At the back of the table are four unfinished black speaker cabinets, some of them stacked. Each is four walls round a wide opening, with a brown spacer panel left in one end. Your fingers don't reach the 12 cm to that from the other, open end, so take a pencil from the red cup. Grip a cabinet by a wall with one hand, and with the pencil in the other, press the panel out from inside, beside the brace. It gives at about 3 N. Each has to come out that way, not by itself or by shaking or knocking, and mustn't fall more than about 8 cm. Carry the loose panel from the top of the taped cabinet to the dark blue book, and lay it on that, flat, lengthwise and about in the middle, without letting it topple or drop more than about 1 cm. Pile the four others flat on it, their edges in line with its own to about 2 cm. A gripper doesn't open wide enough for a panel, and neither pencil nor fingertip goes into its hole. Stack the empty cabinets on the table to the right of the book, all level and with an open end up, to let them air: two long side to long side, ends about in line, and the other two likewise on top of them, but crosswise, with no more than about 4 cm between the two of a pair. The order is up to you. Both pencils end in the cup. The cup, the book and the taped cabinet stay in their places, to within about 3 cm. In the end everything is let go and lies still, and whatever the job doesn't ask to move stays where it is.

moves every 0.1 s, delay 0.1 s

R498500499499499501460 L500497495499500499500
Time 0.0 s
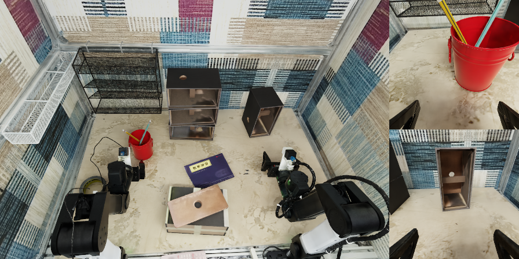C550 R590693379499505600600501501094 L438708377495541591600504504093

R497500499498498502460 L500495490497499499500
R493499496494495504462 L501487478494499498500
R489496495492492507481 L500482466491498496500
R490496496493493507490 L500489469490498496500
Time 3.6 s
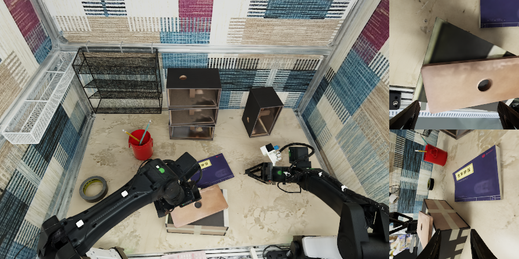C550 R555694353411540524545587522037 L495687321518598510592479534094

R478496466486484516500 L496503495497500503500
R482495470488486514500 L497502496
R488494478491490511500 L498502498
R490495480492492509500
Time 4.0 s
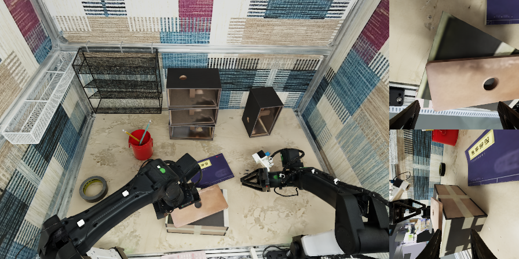C550 R550695345405532507532594515037 L494688319516598508592483534093

R491494483493493509500
R490495483493493509500
R491496483493493508500
R492496484493494508500
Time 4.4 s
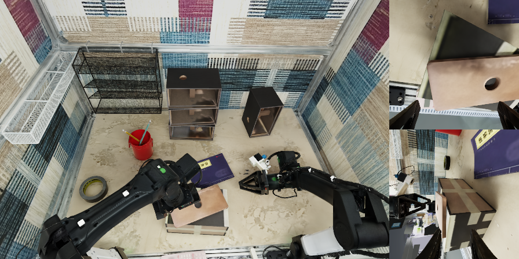C550 R548695343404528502528595513037 L493688319516598507592483534093

R493497484493494508500
R493497484493494508500
R494497485493495507500
R496496488495496505500
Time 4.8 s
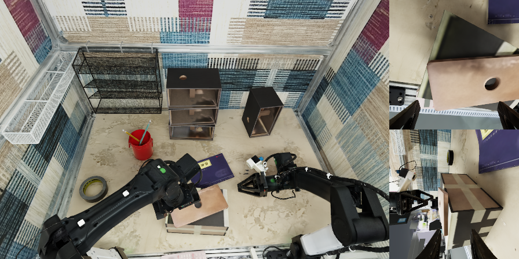C550 R547695340403524497524597510037 L493688319516598507592483534093

R497495490496497505500
R498495492496498504500
R497495493496498504500
R498495493496498504500
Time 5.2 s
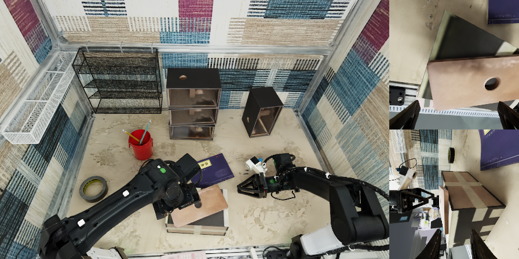C550 R546695339403523495522597510037 L493688319516598507592483534093

R498496494497498504500
R499497496497499502500
R499498498
hold
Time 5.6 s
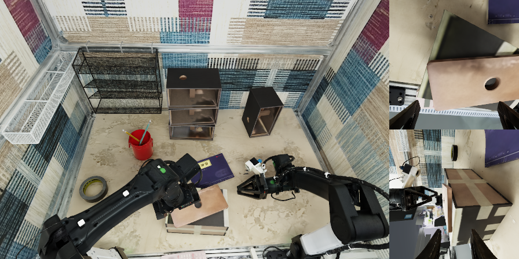C550 R546694338402520493520598507037 L494688319516598507592483534093

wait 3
L501504501
L501508500
L501512500500499500500
L500514499
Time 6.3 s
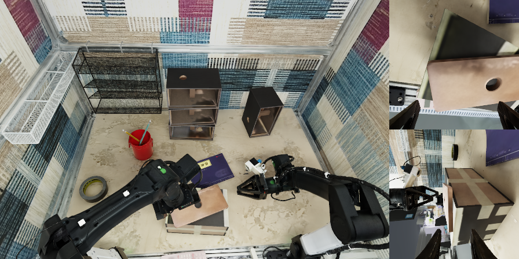C550 R546694338402520493520598507037 L493691318515599507593484534093

L501512501
L501509501
L502508501
L501509501501498499500
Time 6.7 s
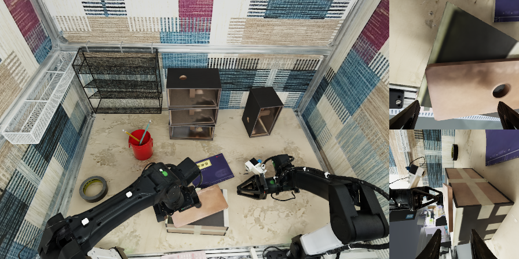C550 R546694338402520493520598506037 L494693318515599507592484535093

L501509500
L500506501
L501502501
hold
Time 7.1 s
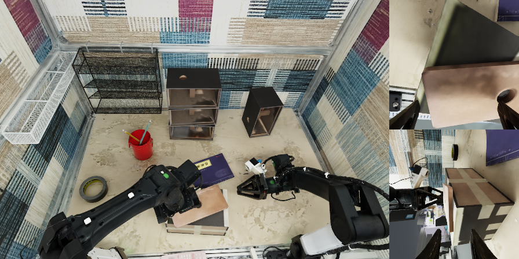C550 R546694338402520493520598506037 L494695318515599507592484535093

hold
hold
hold
L503500502
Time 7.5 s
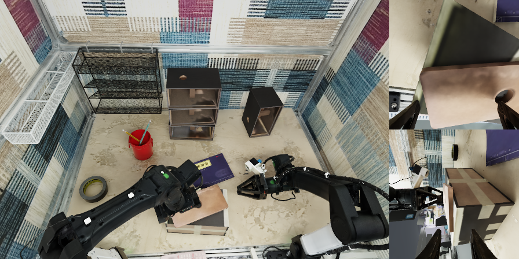C550 R546694338402520493520598506037 L494696318515599507592483536093

L508498504
L515498507
L520497510
L519496511
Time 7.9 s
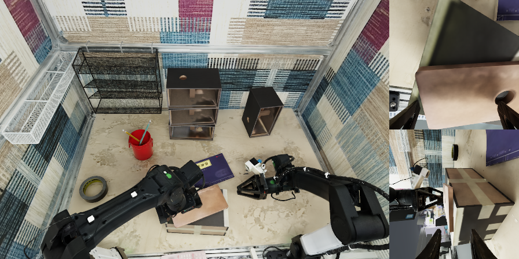C550 R546694338402520493520598506037 L496696318513599505592486536094

L519496511502499498500
L521495512503499496500
L524494513503500495500
L525494514504500494500
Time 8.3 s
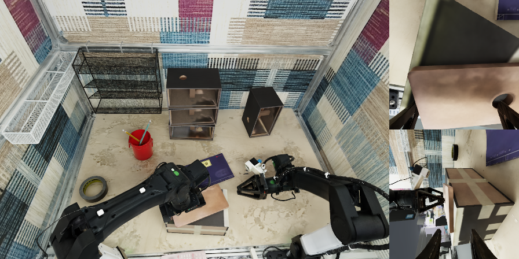C550 R546694338402520493520598507037 L498697319510599504592490537094

L522494514504500494500
L522494513504500494500
L524494514504500493500
L525494515504500493500
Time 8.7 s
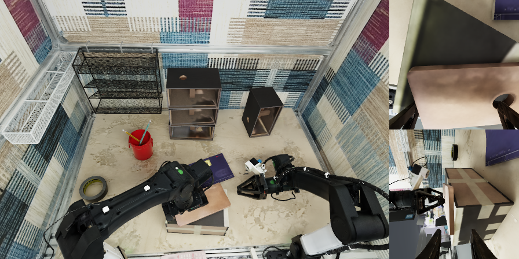C550 R546694338402520493520598507037 L500697320509599504592490537094

L524494514504500493500
L522494513504500493500
L521494512504500493500
L519493512504500493500
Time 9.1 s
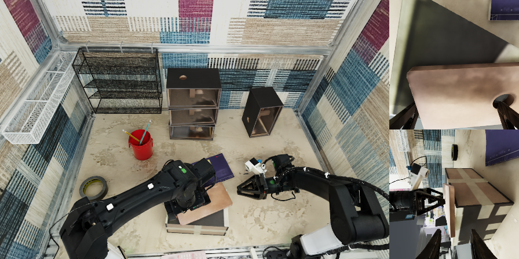C550 R546694338402520493520598507037 L501697320509600504592490537094

L519494511504501493500
L518494511504501493500
L516494510504501494500
L513495508503501495500
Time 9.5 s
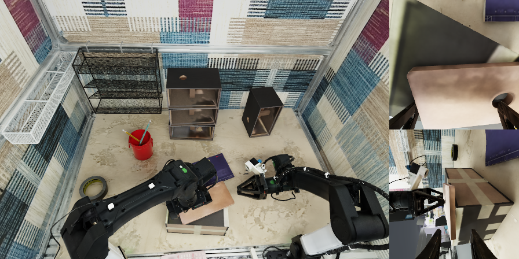C550 R546694338402520493520598507037 L504696322512599507592486537094

L507496504501500497500
L502498500
hold
L498501498
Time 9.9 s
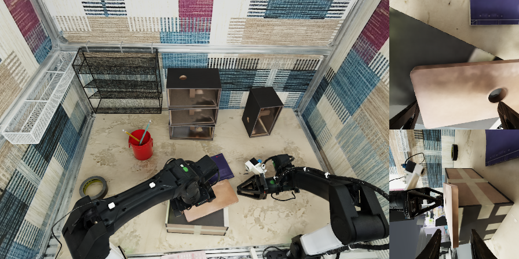C550 R546694338402520493520598507037 L506695324516598509592482536094

L498501498
L498501498
L498501498
L498501498
L498501498
L498501498
L498501499
L498500499
L498500499
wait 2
R496501499 L496495501502501501500
R492501499 L493490502503503501500
R488503498500499501500 L486477505506506503500
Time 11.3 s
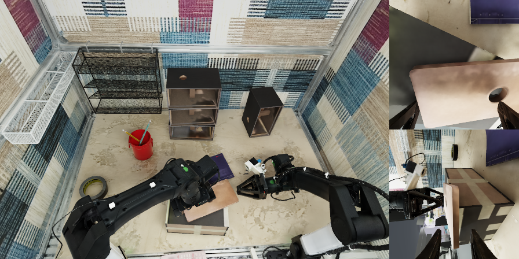C550 R545693338402520493520598508037 L506695324516598508592483536094

R486506497 L478467507509509504500
R490506500 L478470506509508505500
R492504501 L471475515511509506460
R493503503500501500500 L466481524512511508460
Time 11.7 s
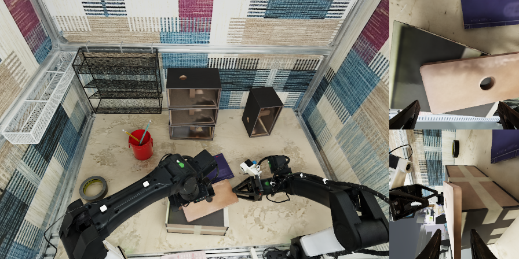C550 R541694337402520491519598507037 L504686326516598513594481528074

R493504501 L463483532513512509462
R495504500 L463483537515513509481
R498505500 L465483538515515509491
R500505500 L466484539516515509500
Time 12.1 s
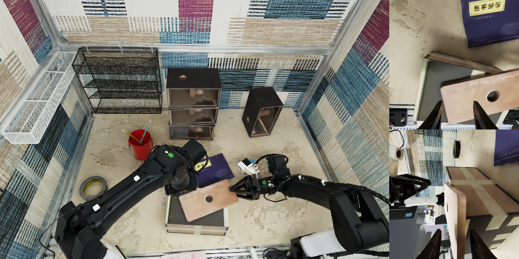C550 R539694337402520491519598508037 L493683338510597522597486517036

R501505499 L474486530513513508500
R500501499499501499482 L476487531514513507500
R500498498499501499482 L476486535515514507500
R499494498500500499490 L472485543516514507500
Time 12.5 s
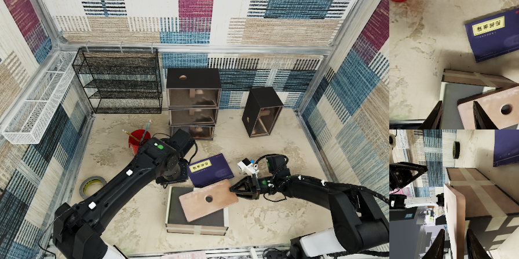C550 R539694337402520491519598508020 L487681345508596528599490507036

R500494498 L477485536514511506500
R499491498 L479485537515512506500
R498486500 L478487538515513507500
R497481501 L474488544515514508500
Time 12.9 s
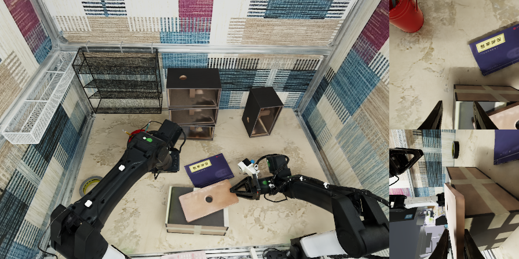C550 R539692336403521491521598507019 L480678355508593537600493497036

R498484501 L479490537513511507500
R498486501 L482492539513512507500
R498488500 L483495541514513507500
R498486501 L479495547515513507500
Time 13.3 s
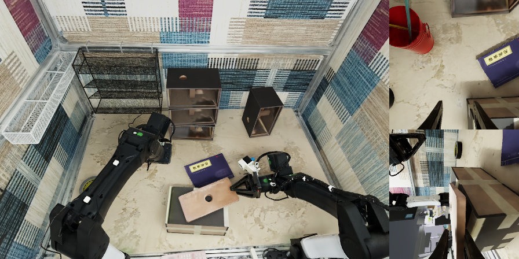C550 R538689336403521491521598508019 L473677365506589545599500488036

R498487501 L485495538513511505500
R499491501500500501482 L487497539513512505500
R499494501499500501482 L487499542513513505500
R499496501500500501492 L483502548514513506500
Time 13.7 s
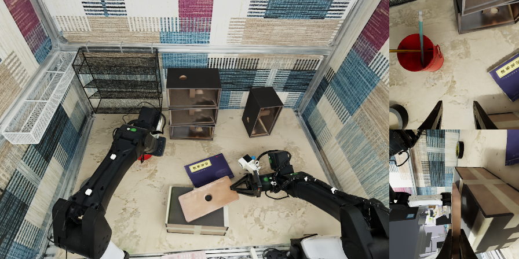C550 R538686336403521491520598508009 L467678377506584553597507478036

R500498502499500501492 L487502539512511505500
R500495504500500500492 L489501540513511505500
R500493505 L489500542514512505500
R501491506 L484504548514512505500
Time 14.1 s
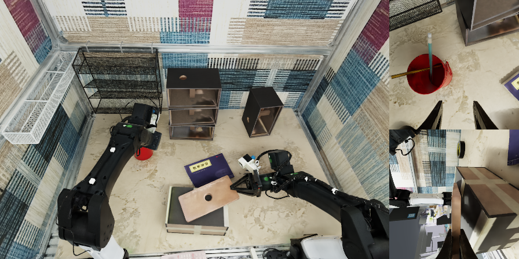C550 R538685337403521491520598507009 L462680388508580559595513471036

R501493505 L486503540512510505500
R502489509 L488500541513511505500
R502484513 L489495544516512505500
R503480517 L485495550517513505500
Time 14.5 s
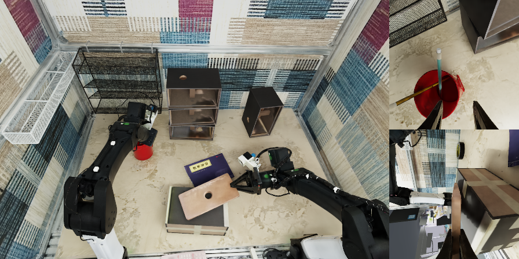C550 R538682338403522491522597507009 L458684396509577563592518464036

R503485513 L487495542515510504500
R505491520 L493492529512508503500
R506495529498498502492 L500487517510506502500
R507495535499498503492 L502485513509504501500
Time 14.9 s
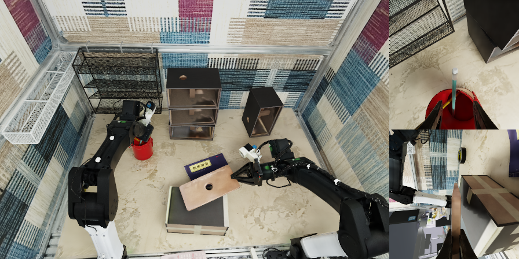C550 R539679346403524492523597507009 L455686404511573567589523460036

R508496535500497504492 L501487511507503501500
R508497532500497505492 L500488509506502501500
R507498533499496506492 L500489509506502501500
R507498534498497506492 L500492507505502500500
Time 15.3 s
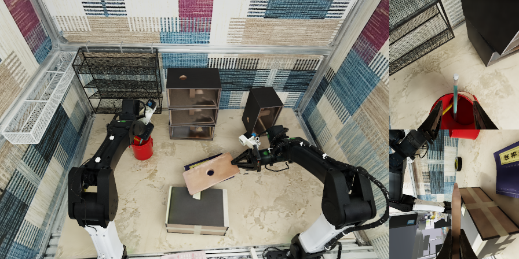C550 R541680361404526492525596509009 L455684406512571569588525459036

R507496534498497507492 L499495505503501500500
R507496532498498507492 L499498502
R507503531497498507492 L498499501
R507511529496498507492
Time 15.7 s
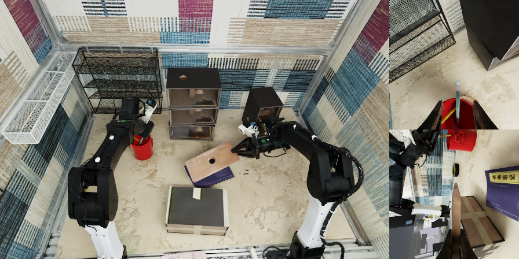C550 R543681374404527491526596512009 L456683407513569571587526459036

R505510519495499507492
R504519510495500507492
R502523503495501507492
R501526504496501507492
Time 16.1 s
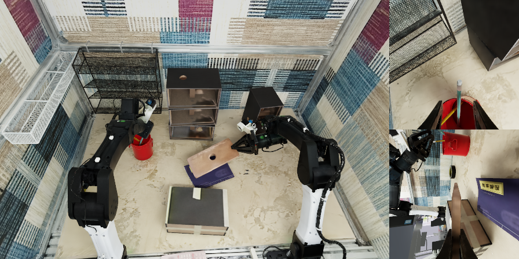C550 R544688380404526488525596512009 L455683407513569571587526459036

R502529503496501507492
R502527502496501507492
R502522500497502507492
R501518500497502507492
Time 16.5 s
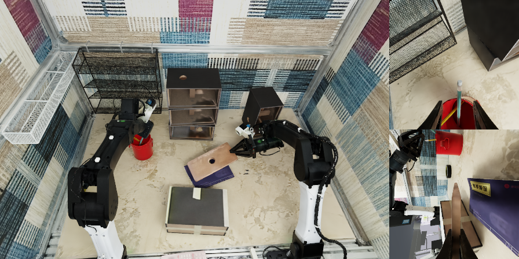C550 R544697381404526487525596511009 L455683407513569571587526459036

R501514500497502507492
R501512501497502507492
R501511500496502507492
R501511499495502507492
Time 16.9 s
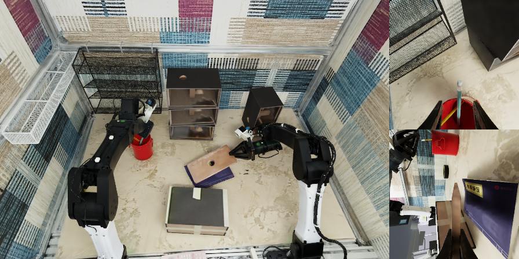C550 R544701381404526488525596513009 L455683407513569571587526459036

R501511499495502507492
R501510498495502507492
R501507498495502507492
R501504498495502507492
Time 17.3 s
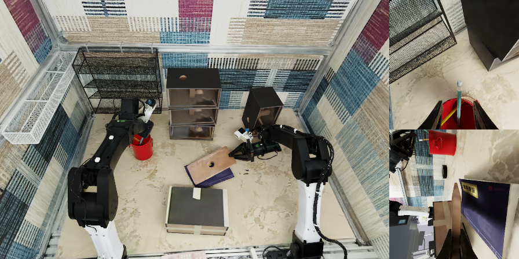C550 R544703381404526488525596513009 L455683407513569571587526459036

R501502498495502507492
R501502497495502507492
R501502497495502507492
R501501498495502506492
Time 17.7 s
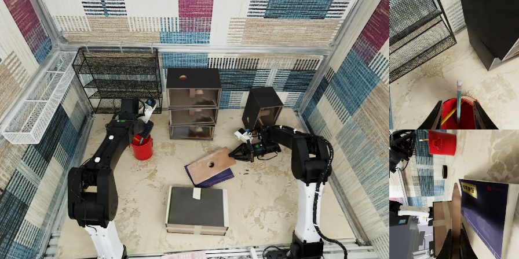C550 R544705381404524488522597511009 L455683407513569571587526459036

R501499499497501504492
R500496500498501503492
R499496499
R499497499
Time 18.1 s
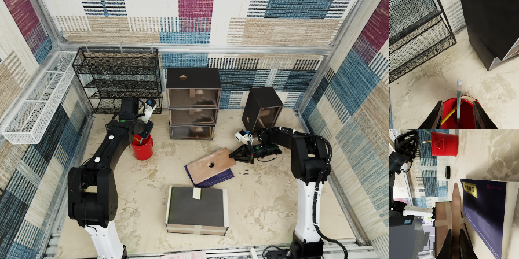C550 R544704381403520489519598509009 L455683407513569571587526459036

hold
hold
hold
R500504500 L500503502
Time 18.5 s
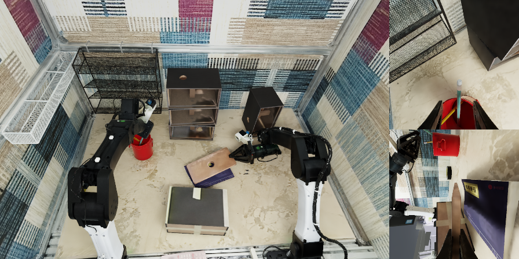C550 R544704381403520489519598508009 L455683407513569571587526459036

R501508501 L501505504
R501514502 L501508507
R501520502 L502510510
R502523503 L503509513
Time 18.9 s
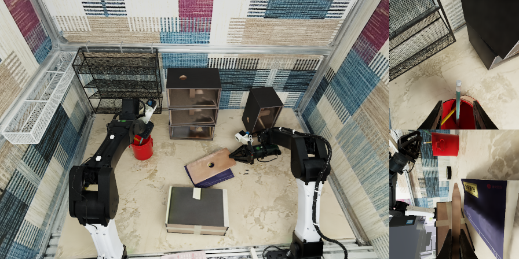C550 R544707381403520488519598506009 L455687408513571569587525458036

R502522503 L503508515502499499500
R502516503503499499514 L504506515
R501511503505499499509 L505505515
R501508502505499498507 L504502511
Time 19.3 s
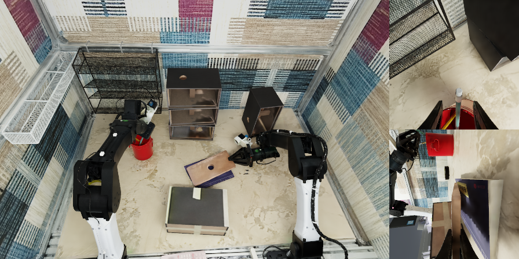C550 R544710381402519488518598505019 L455690411513572569588525458036

R501510502505499496509 L504501510502499500490
R501512502505499495510 L504500510502499500490
R501512501504499495506 L504499509502499500494
R501513501504499493512 L502500505
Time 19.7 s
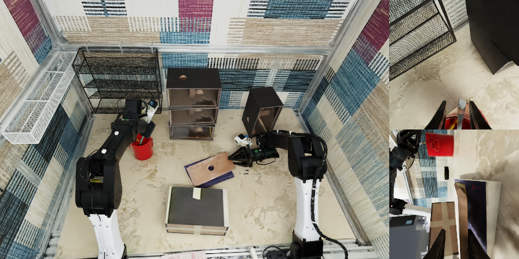C550 R544711381402519489518598507027 L455691413513571569588525459026

R501514501505499492511 L501500503
R502515501505499491515 L501498503
R502514502506499490510 L502499503
R502512503507499490508 L502499503
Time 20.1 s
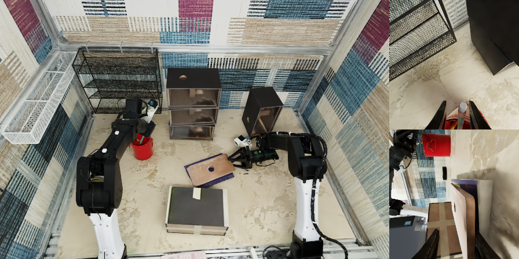C550 R545714381403520489520598506047 L455691413513571569588524459026

R502511503507499490500 L501498503
R502509503507499490500 L502499502
R502505503507499491500 L502499501
R501504503507498492500
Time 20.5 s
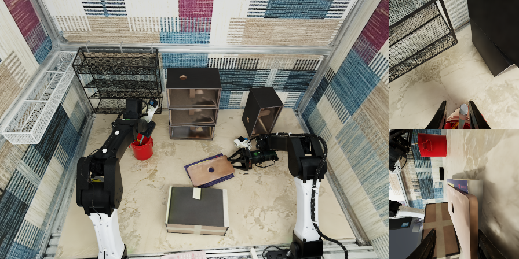C550 R545716381403522490522597506050 L456691414512570570588525460026

R501504503507498492500
R501504503507498492500
R501504503506498493500
R501503503505499494500
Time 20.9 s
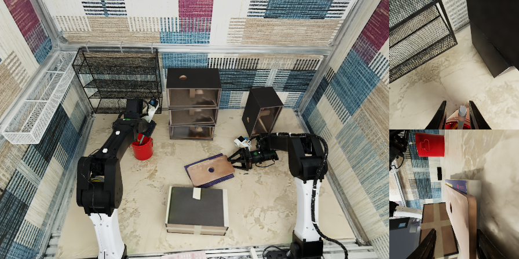C550 R545716381404526490526596509050 L456691414512570570588525460026

R500502502503499496500
R500501502502499498500
hold
hold
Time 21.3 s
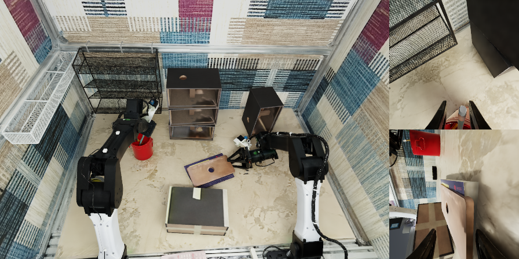C550 R545717382405530490529595513050 L456691414512570570588525460026

hold
hold
hold
hold
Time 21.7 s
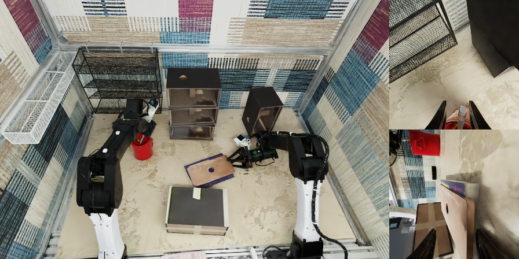C550 R545716382405531490529595513050 L456691414512570570588525460026

hold
hold
R503501500500500500500 L500501500500500500474
R506501501500501499500 L500501500500500500474
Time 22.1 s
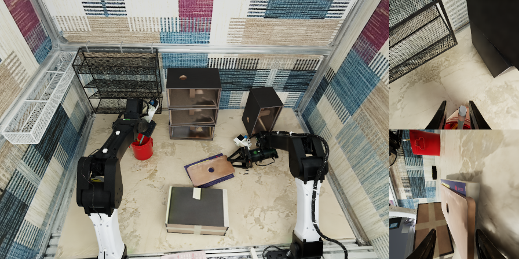C550 R545716381405530490529595513050 L456691414512570570588525460008

R513501502502501496500 L500501500500500500492
R521501503502501493500
R530499506505501489500
R537497508507501487500
